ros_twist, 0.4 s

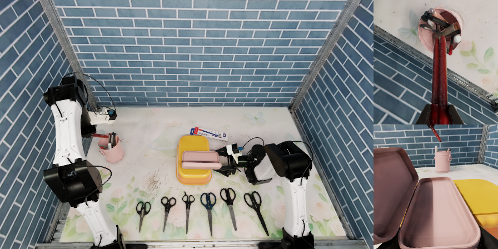R 354 -70 66, 6 100 -2, 100 -6 -2, 74. L 368 438 250, 18 18 -97, -86 -45 -24, 18. Camera -118 78 887, 64 -2 -77, -1 -100 2

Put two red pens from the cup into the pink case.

right_twist: {linear: {x: 0.000, y: 0.000, z: 0.000}, angular: {x: 0.00, y: 0.00, z: 0.00}}
right_gripper: {position: 0.070}
left_twist: {linear: {x: -0.002, y: -0.118, z: -0.002}, angular: {x: -0.24, y: -0.03, z: -0.17}}
left_gripper: {position: 0.013}
